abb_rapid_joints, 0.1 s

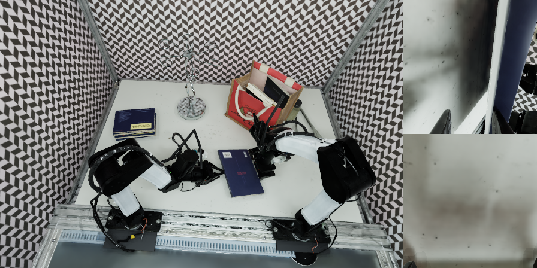R joints 29 95 52 -45 -2 102, 235 -167 20, 0 5 -100, -96 -28 -1, 84. L joints -49 94 18 45 21 -77, 188 -4 45, 25 -84 -48, 15 -46 88, 29. Camera -170 45 867, 55 3 -83, 6 -100 0
T_ROB_R: MoveAbsJ [28.5,94.6,52.2,-45.3,-2.4,102.0], vmax, fine, tool0;
T_ROB_R: g_MoveTo 84.4;
T_ROB_L: MoveAbsJ [-49.1,93.5,18.4,44.6,20.9,-77.4], vmax, fine, tool0;
T_ROB_L: g_MoveTo 29.1;

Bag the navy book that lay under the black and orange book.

T_ROB_R: MoveAbsJ [27.9,94.3,50.6,-43.9,-5.2,101.5], vmax, fine, tool0;
T_ROB_R: g_MoveTo 85.1;
T_ROB_L: MoveAbsJ [-50.7,99.1,18.8,66.1,23.5,-82.1], vmax, fine, tool0;
T_ROB_L: g_MoveTo 34.8;
